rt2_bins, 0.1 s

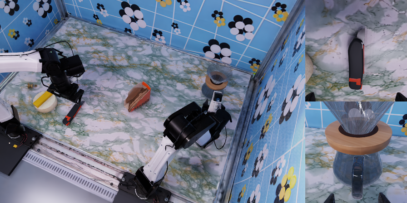R 455 -432 69, 94 21 -26, 21 -98 0, 46. L 199 140 109, -1 1 -100, 0 -100 -1, 92. Camera -190 -422 1011, 49 21 -85, 40 -92 0

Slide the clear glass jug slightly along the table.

0 129 128 127 128 128 127 130 128 128 128 128 128 128 1
